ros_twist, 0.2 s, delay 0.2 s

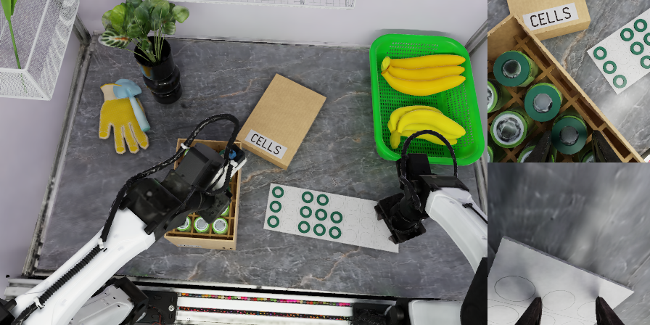R 214 -296 19, -11 1 -99, -91 -41 10, 50. L 244 113 161, 35 -33 -88, -67 -74 1, 37. Camera 43 53 901, 34 2 -94, 6 -100 0

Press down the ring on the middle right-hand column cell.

right_twist: {linear: {x: 0.000, y: 0.000, z: 0.000}, angular: {x: 0.00, y: 0.00, z: 0.00}}
right_gripper: {position: 0.050}
left_twist: {linear: {x: -0.004, y: 0.001, z: 0.038}, angular: {x: -0.07, y: -0.10, z: 0.00}}
left_gripper: {position: 0.035}
